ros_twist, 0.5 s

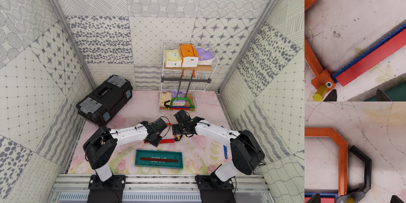R 294 -137 80, 37 4 -93, 7 -100 -1, 85. L 228 42 67, 22 -13 -97, -52 -85 -1, 50. Camera -119 62 894, 63 -1 -78, 0 -100 1

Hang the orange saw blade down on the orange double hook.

right_twist: {linear: {x: 0.004, y: 0.005, z: -0.025}, angular: {x: -0.01, y: 0.00, z: 0.01}}
right_gripper: {position: 0.086}
left_twist: {linear: {x: 0.001, y: 0.007, z: 0.003}, angular: {x: -0.05, y: -0.03, z: 0.12}}
left_gripper: {position: 0.050}
